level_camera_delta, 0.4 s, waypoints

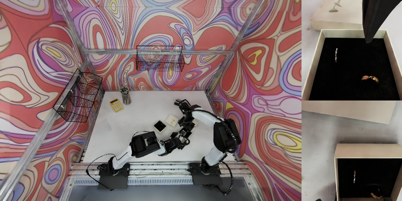R 272 838 388, 1 100 -5, 69 -4 -72, 61. L 253 896 337, 68 42 61, 67 0 -75, 82. Camera 907, 0 78 63, 100 0 0

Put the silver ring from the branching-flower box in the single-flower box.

R505491499504503502491 L499502501500500501497
